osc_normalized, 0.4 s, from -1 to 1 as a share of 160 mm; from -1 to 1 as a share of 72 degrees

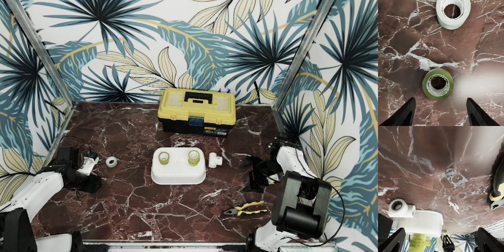R 259 -300 86, 8 50 -86, -100 4 -7, 89. L 250 313 47, 31 -8 -95, -22 -97 1, 69. Camera -115 -58 883, 62 -2 -78, 0 -100 3

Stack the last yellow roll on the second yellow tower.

[0.000, 0.000, 0.000, 0.000, 0.000, 0.000, -1.00, 0.065, 0.009, -0.100, 0.000, 0.000, 0.000, -0.55]
